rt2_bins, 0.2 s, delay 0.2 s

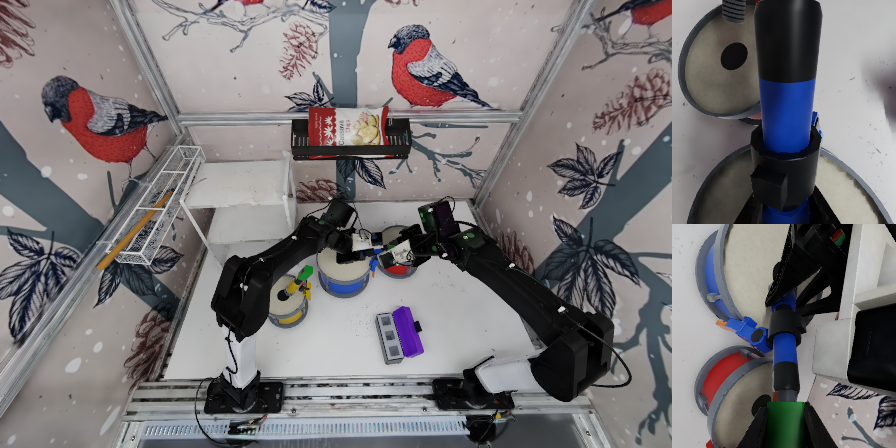R 337 -116 237, 50 46 -74, 66 35 66, 24. L 362 -24 165, 18 -60 -78, -97 3 -24, 29. Camera -124 59 879, 65 -1 -76, -1 -100 0

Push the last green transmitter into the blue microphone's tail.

0 128 128 128 128 129 128 255 128 127 129 127 128 128 255
